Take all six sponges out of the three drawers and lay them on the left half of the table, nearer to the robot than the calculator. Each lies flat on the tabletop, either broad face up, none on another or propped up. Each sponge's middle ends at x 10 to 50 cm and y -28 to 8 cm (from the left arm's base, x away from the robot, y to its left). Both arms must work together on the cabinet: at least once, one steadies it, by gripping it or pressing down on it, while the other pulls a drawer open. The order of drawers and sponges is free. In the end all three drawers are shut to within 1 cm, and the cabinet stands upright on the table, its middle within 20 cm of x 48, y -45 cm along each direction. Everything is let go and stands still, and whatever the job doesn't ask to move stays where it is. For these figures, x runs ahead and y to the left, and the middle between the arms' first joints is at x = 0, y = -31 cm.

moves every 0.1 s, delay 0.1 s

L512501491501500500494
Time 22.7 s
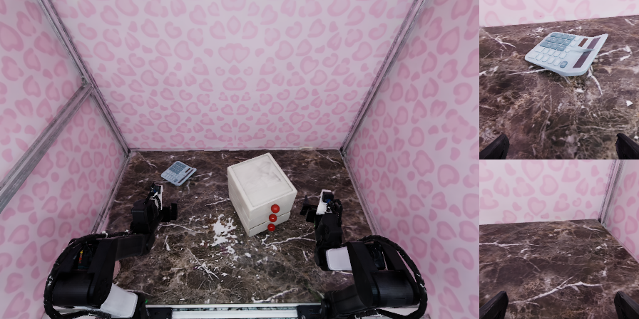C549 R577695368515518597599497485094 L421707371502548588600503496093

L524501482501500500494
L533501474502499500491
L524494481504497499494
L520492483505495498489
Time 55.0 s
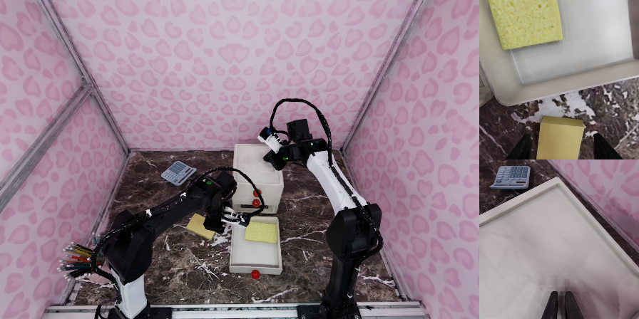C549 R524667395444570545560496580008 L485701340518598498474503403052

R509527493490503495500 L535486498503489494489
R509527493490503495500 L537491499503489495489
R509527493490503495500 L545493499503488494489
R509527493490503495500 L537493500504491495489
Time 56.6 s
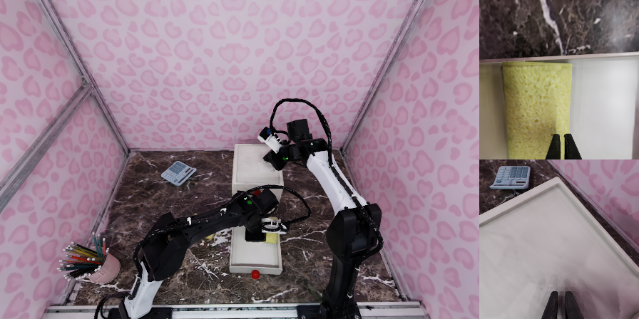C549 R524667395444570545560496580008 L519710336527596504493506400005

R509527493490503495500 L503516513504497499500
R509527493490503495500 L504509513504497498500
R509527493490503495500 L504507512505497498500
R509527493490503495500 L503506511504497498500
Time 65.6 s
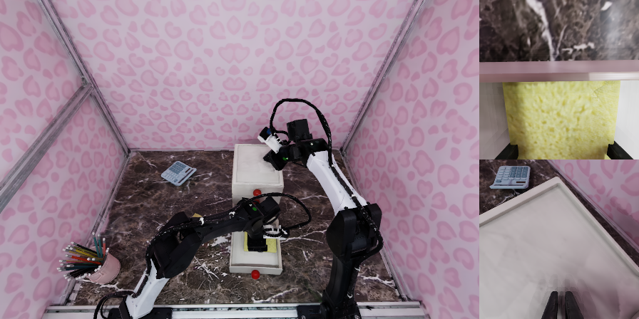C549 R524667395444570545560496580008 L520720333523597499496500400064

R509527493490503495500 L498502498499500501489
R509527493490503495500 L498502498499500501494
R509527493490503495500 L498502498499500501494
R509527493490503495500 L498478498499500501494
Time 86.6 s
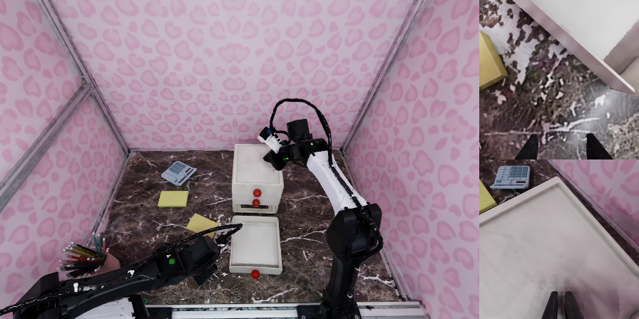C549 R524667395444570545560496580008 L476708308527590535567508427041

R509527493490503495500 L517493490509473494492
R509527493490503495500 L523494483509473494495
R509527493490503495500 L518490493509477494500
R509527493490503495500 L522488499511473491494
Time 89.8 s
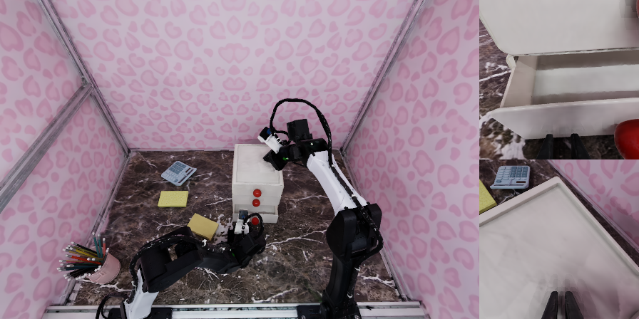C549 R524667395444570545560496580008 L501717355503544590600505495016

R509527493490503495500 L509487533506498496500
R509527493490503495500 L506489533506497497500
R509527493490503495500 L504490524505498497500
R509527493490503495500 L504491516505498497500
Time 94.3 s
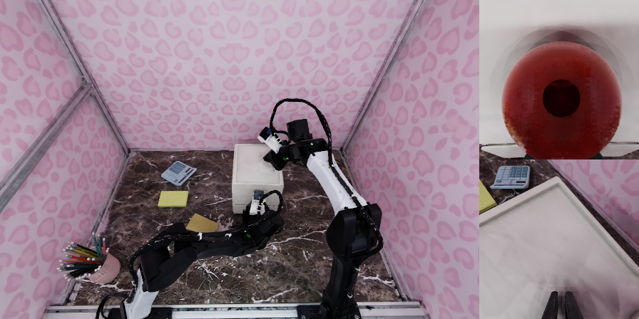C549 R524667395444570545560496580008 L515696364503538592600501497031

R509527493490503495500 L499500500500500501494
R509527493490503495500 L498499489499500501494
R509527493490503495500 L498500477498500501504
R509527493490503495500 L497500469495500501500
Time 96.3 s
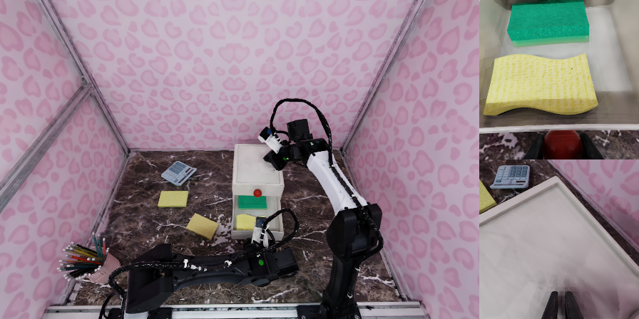C549 R524667395445570545560496580008 L515696327501566575600503496032

R508527493490503495500 L495498478490499499500
R508527493490503495500 L495498480491499499500
R508527493490503495500 L495498481492499499500
R508527493490503495500 L495498481492499499500
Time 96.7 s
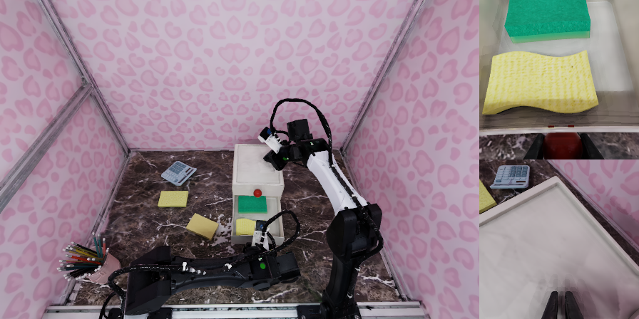C549 R524667395445570545560496580008 L514696323501570571600503496031

R508527493490503495500 L495498483493499499500
R508527493490503495500 L495498486493500499500
R508527493490503495500 L495498489494500498500
R508527493490503495500 L495498490495500498500
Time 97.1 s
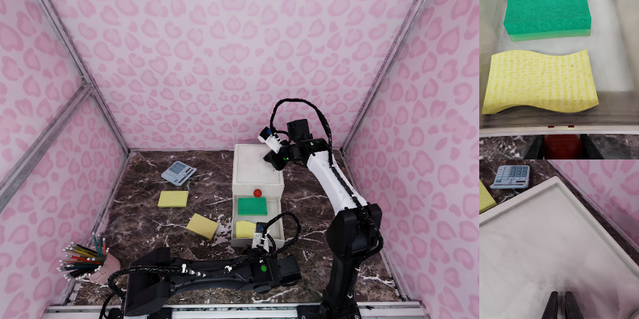C549 R524667395445570545560496580008 L514697321500571570600503496031

R508527493490503495500 L495498490495499499500
R508527493490503495500 L495498491495499499500
R508527493490503495500 L495498492496499499500
R508527494490503495500 L496498495497499499500
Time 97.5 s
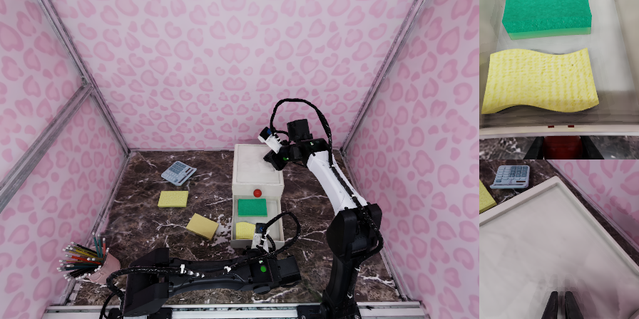C549 R524667395445570545560496580008 L514697320501573568600503496031

R508527494490503495500 L497498496
R508527494490503495500 L497498497
R508527494490503495500 L497498497
R508527494491503495500 L497498498
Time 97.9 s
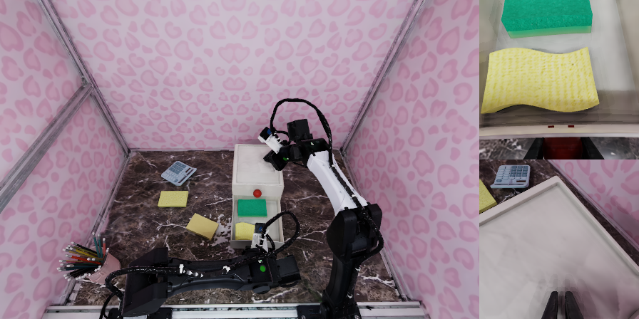C549 R524667394445570544560497580008 L514697319501574567600502496031

R508527494490503495500 L497497498499499499519
R508527494491503495500 L497498498499499499519
R508527495491503495500 L498498500501499500513
R508527495490503495500 L500502503
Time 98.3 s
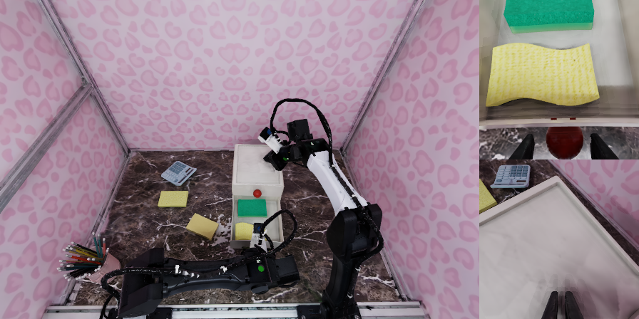C549 R524667394445570544560497580008 L513695318502576565600500497049

R508527495490503495500 L501504504503500502500
R508527495491503495500 L501504504503500502500
R508527495491503495500 L501496495501508503506
R508527495490503495500 L500488485498516505506
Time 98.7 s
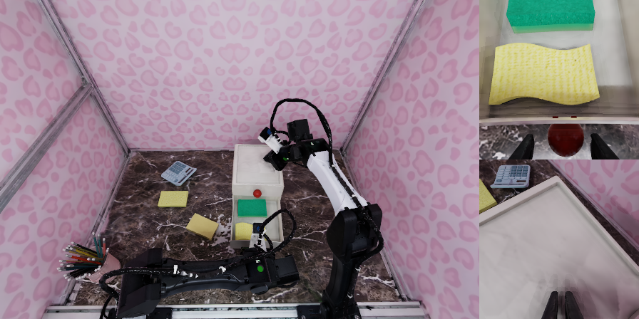C549 R524667394445570544560497580008 L513695318502576565600500497051

R508527495490503495500 L500480482496523506509
R508527495491503495500 L502471483494526505506
R508526495491503495500 L503469490493528504508
R508527495491503495500 L502475494492529506505
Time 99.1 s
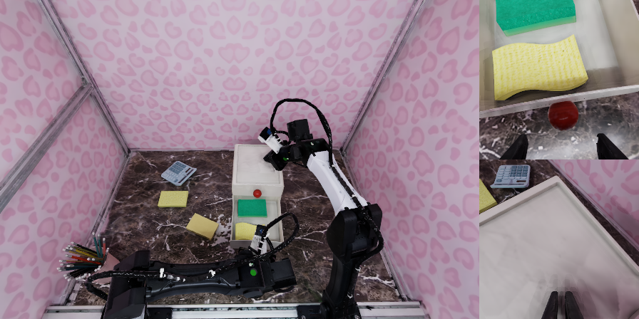C549 R524667394445570544560497580008 L513689313512579561597504475062

R508527495490503495500 L503479497491530507508
R508527495491503495500 L503479500491530507506
R508527495491503495500 L505478501491531506507
R508527495491503495500 L507475501491532504500
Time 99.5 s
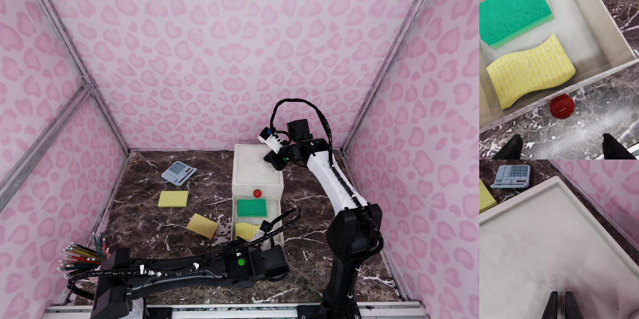C549 R524667394445570544560497580008 L512685313518585549587510452072

R508527495490503495500 L506477503491532503505
R508527495491503495500 L505479505492532502500
R508527495491503495500 L505484507492533502500
R508527495490503495500 L505486509492533502500
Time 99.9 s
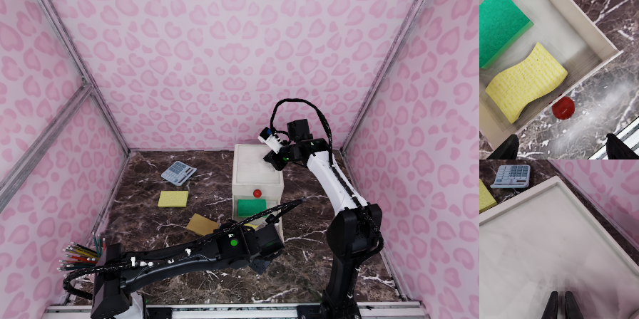C549 R524667394445570544560497580008 L512682316523590537573509433076

R508527495491503495500 L506489512491533501500
R508527495491503495500 L507495514491533502500
R508527495490503495500 L507504514491534503500
R508527495490503495500 L506507513490534504500
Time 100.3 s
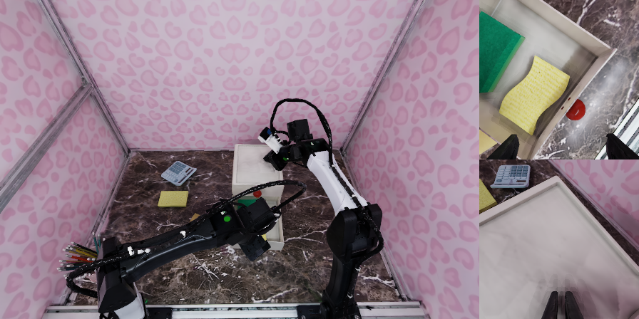C549 R524667394445570544560497580008 L511679323528594522551505414076

R508527495491503495500 L506506512490534503500
R508527495491503495500 L506503513490534502500
R508527495491503495500 L504503511491532502500
R508527495491503495500 L503503508491530501500
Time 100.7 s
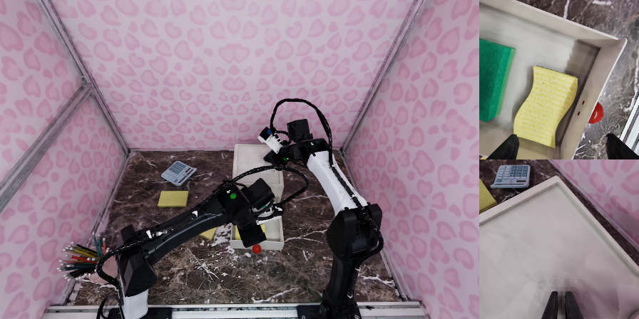C549 R524667394445570544560497580008 L511681329526596508529501404076

R508527495491503495500 L502503505492526501500
R508527495490503495500 L502501500493519500500
R508527495490503495500 L502501499494516499500
R508527495491503495500 L502501500494514499500
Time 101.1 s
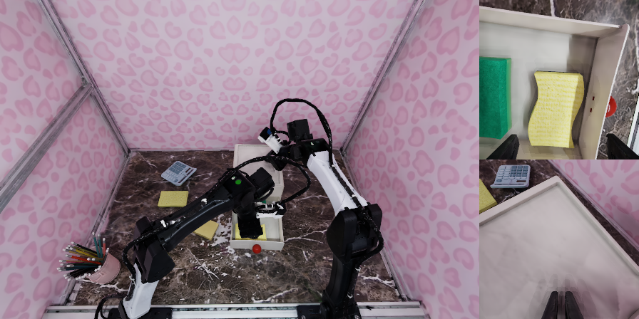C549 R524667394445570544560497580008 L510682332522597497507496400076

R508527495491503495500 L503501504494514499500
R508527495490503495500 L503503507493513499500
R508527495490503495500 L501503506493513499500
R508527495491503495500 L501503501493511499500
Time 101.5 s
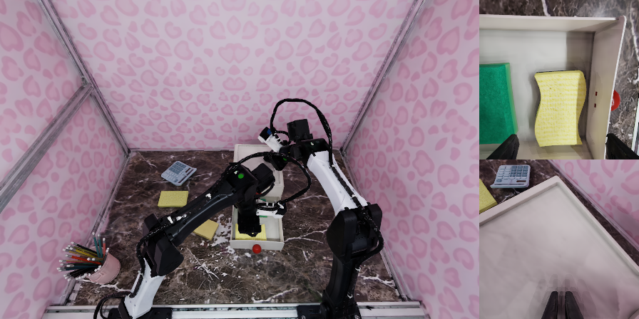C549 R524667394445570544560497580008 L511683335520598493497493400076

R508526495491503495500 L501501498494508498500
R508527495491503495500 L502500495495505498500
R508527495491503495500 L503500496496504497500
R508527495491503495500 L505500498497503496500
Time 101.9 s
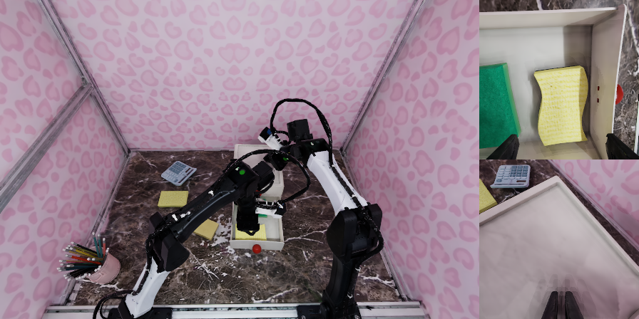C549 R524667394445570544560497580008 L510683335518598490493491401076

R508527495490503495500 L506500499497503496500
R508527495491503495500 L505500499497502496500
R508527495491503495500 L504501500498501497500
R508527495490503495500 L502501500
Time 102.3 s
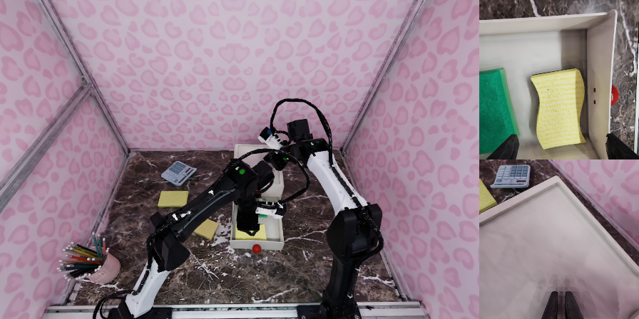C549 R524667394445570544560497580008 L511683335521597487490489401076

R508527495490503495500
R508527495491503495500
R508527495490503495500
R508527495491503495500 L500502501
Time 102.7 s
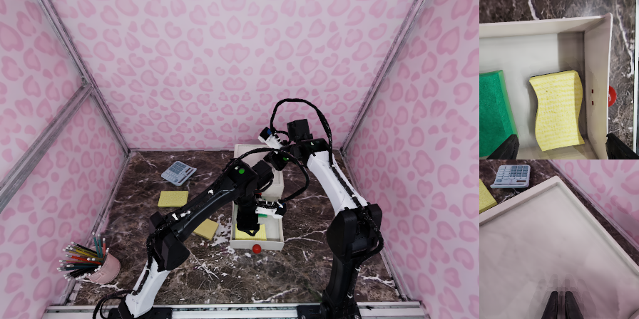C549 R524667394445570544560497580008 L511682334522597486490488401076

R508527495491503495500
R508527495491503495500
R508527495491503495500
R508527495490503495500
R508527495490503495500
R508527495491503495500 L498513499500500502500
R508527495491503495500 L497525499500500503500
R508527495491503495500 L496532498500500503500
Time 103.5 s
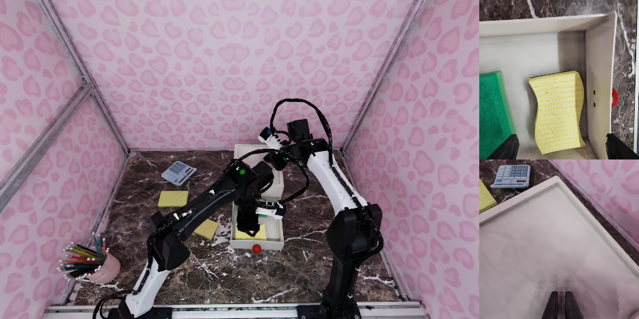C549 R524667394445570544560497580008 L511686334520597484490486401076

R508527495491503495500 L499523500503500500500
R508527495491503495500 L503512504506500497500
R508527495490503495500 L504504507508500495500
R508527495490503495500 L505501510510499495500
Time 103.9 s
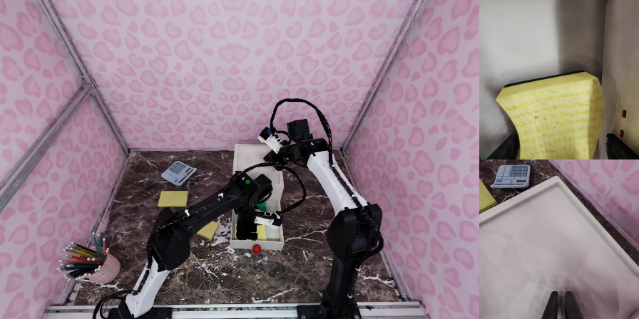C549 R524667394445570544560497580008 L509700333514597480491481402076

R508527495491503495500 L504504511510499496500
R508527495491503495500 L503503510509499497500
R508527495491503495500 L502503508507500499500
R508527495490503495500 L501502506505500500500
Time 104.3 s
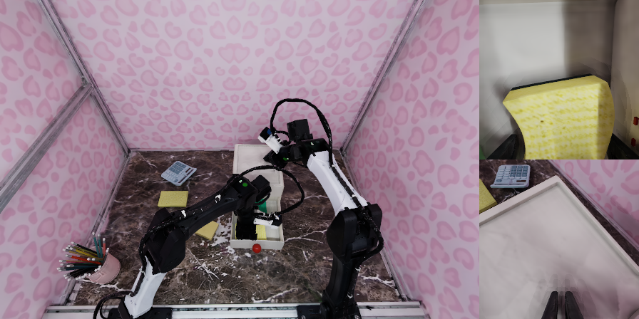C549 R524667394445571544560497580008 L509701334518597486490487401076

R508527495490503495500 L500501504503500500500
R508527495491503495500 L499501503502499501494
R508527495491503495500 L499501501502499501494
R508527495491503495500 L499501500501500501489
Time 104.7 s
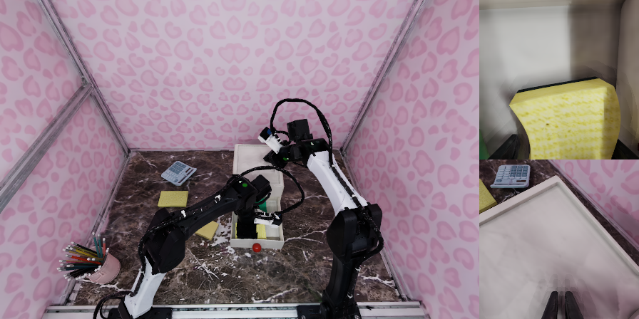C549 R524667394445571544560497580008 L510701336519597488490490401073

R508527495491503495500 L498500499501500501489
R508527495490503495500 L498500498500500501489
R508527495491503495500 L498499497499500500489
R508527495491503495500 L498499496499500501489
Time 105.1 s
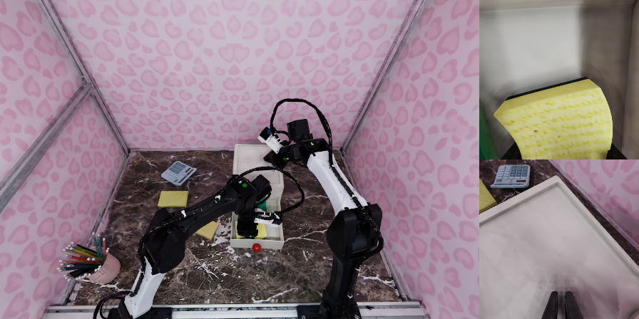C549 R524667394445571544560497580008 L510702337519598491490493401057

R508527495491503495500 L498499496498500501489
R508527495491503495500 L498499496498500501489
R508527495490503495500 L498499496498500501489
R508527495491503495500 L498499496498500501494
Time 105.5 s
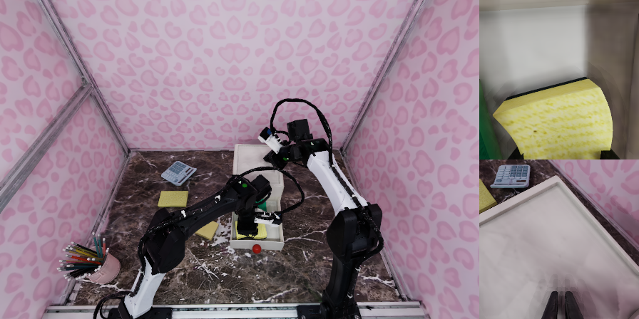C549 R524667394445571544560497580008 L510702337519598491490493401050

R508527495491503495500 L498499496498500501494
R508527495491503495500 L498475496500500499494
R508527495491503495500 L498451497501500497504
R508527495491503495500 L502429500503500494500
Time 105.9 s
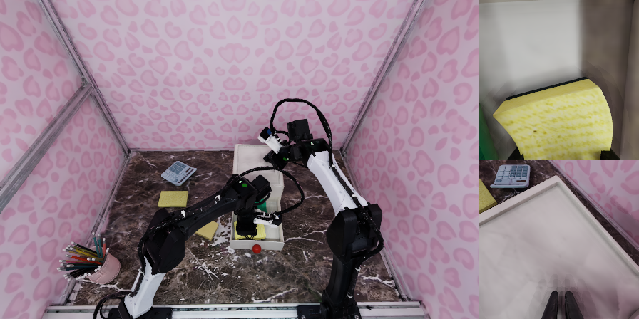C549 R524667394445571544560497580008 L508699335516598488490489401050

R508527495491503495500 L507416504506500491500
R508527495491503495500 L505440503505500493500
R508527495491503495500 L500473500502500497500
R508527495490503495500 L498503498
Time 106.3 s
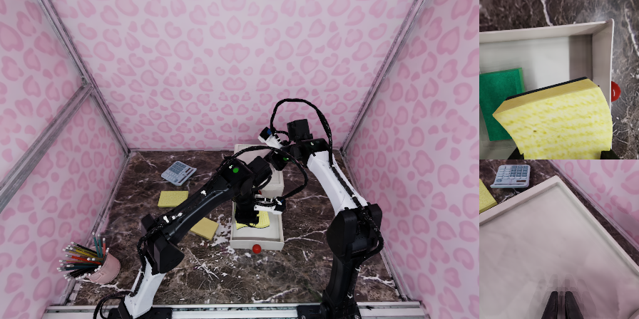C549 R524667394445571544560497580008 L509676336524597494490497401050

R508527495490503495500 L502507502
R508527495491503495500 L507502506
R508527495491503495500 L509500508502500497500
R508527495491503495500 L509500508502500497500
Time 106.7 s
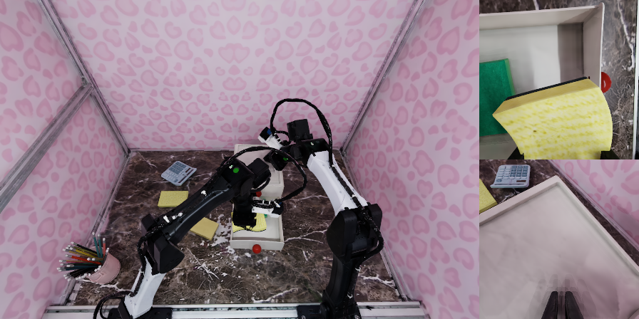C549 R524667394445571544560497580008 L508678334521597491490493401050

R508527495491503495500 L509500507502500497500
R508527495491503495500 L506498505502500497500
R508527495491503495500 L504497503502500497500
R508527495491503495500 L502497502
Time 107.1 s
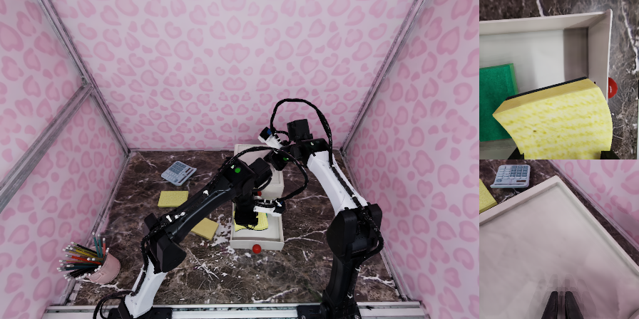C549 R524667394445571544560497580008 L510679336522597492490495401050

R508527495490503495500 L501497501
R508527495491503495500 L499498499
R508527495491503495500 L498498499
R508527495490503495500 L498498499
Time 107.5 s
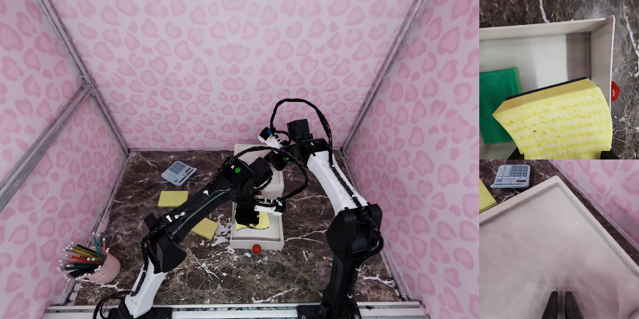C549 R524667394445571544560497580008 L510679336524597493490495401050

R508527495490503495500 L498498499
R508527495491503495500 L498498499
R508527495491503495500 L498498499
R508527495490503495500 L498498499
R508527495490503495500 L498497499
R508527495491503495500 L499496500
R508527495491503495500 L500495500
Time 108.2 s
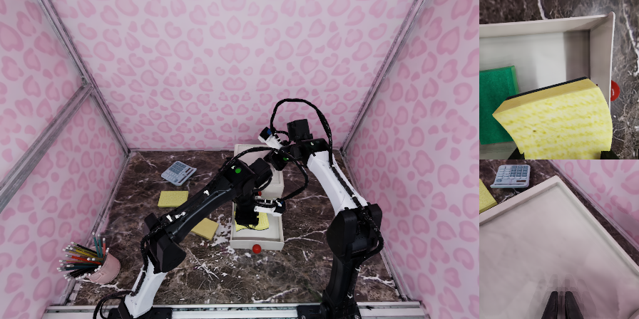C549 R524667394445571544560497580008 L510679336523597492490495401050

R508527495490503495500 L500497500
R508527495490503495500
R508527495491503495500
R508526495491503495500
R508527495491503495500 L486500503500494500500
R508527495491503495500 L471501506499488500500
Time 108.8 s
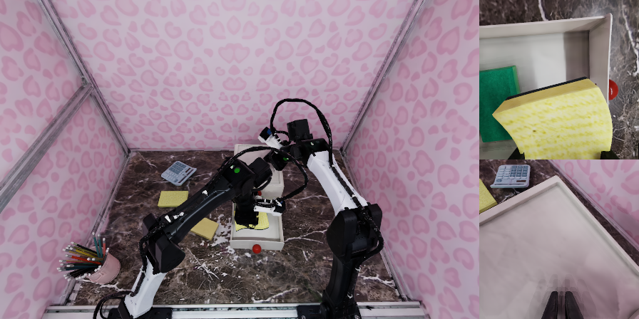C549 R524667394445571544560497580008 L509679335523597493490495401050

R508527495490503495500 L464501508499484500500
R508527495491503495500 L461499514501481499500
R508527495491503495500 L463501516501480499500
R508527495491503495500 L467505513500482500500
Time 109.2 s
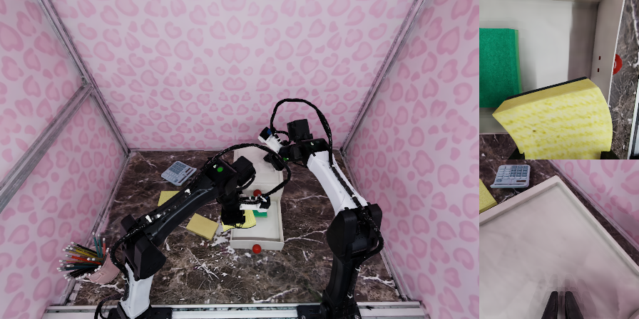C549 R524667394445571544560497580008 L495678336524597495507493400050

R508527495491503495500 L466505514500481501500
R508527495490503495500 L463506514500481501500
R508527495491503495500 L464506513500482501500
R508527495491503495500 L462507515500481501500
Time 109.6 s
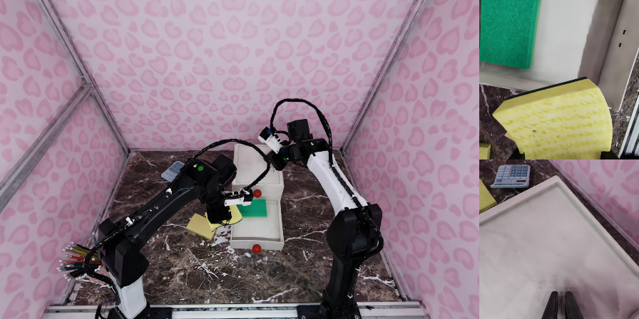C549 R524667394445571544560497580008 L483678339525597499525492404050

R508527495490503495500 L462508517500480501500
R508527495491503495500 L467509516500482502500
R508527495491503495500 L469513520499481502500
R508527495491503495500 L470517524499480502500
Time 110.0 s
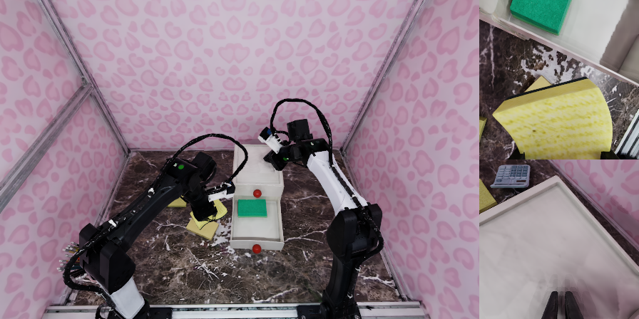C549 R524667394445571544560497580008 L472679343525597503543491410050

R508527495490503495500 L474518523499482503500
R508527495491503495500 L478522528500482503500
R508527495491503495500 L484526533500483503500
R508527495491503495500 L486532536499482503500
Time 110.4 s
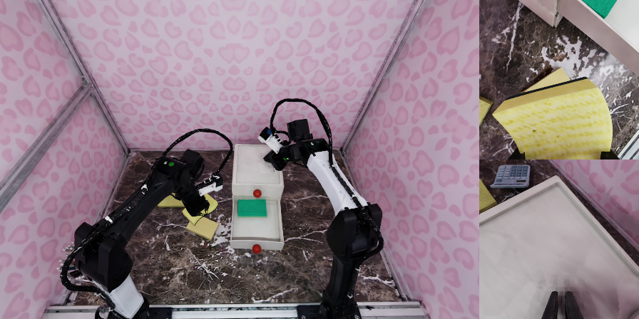C549 R524667394445571544560497580008 L465682350525597507558491419050

R508527495491503495500 L490540540497483504500
R508527495490503495500 L495543541497484504500
R508527495490503495500 L500542543498485504500
R508527495491503495500 L501529536500488503500
